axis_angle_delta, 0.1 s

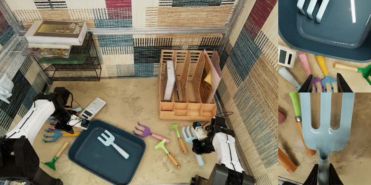R 191 -342 60, 16 19 -97, 15 -97 -17, 19. L 290 271 131, -1 -12 -99, -97 25 -2, 40. Camera -115 -55 899, 63 -1 -78, -3 -100 -1

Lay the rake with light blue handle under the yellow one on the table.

right position: 1.5 -1.1 -3.7; rotation: -0.09 -0.73 0.68 5.8; gripper: 0.0
left position: -2.5 -7.2 -0.5; rotation: -0.15 0.34 -0.93 8.8
